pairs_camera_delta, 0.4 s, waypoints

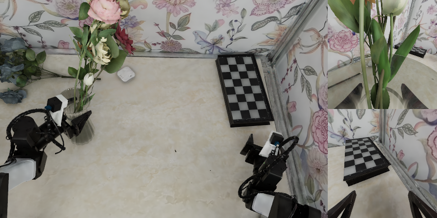R 349 115 992, 30 -63 71, 94 33 -11, 95. L -264 -5 909, 66 -60 46, 75 60 -29, 69. Camera 989, 8 -45 -89

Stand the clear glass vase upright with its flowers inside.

R: position x=+0 y=+0 z=+0 | L: position x=+1 y=-15 z=-26 rotation rx=+12.0 ry=+2.7 rz=-1.7 grip=-41
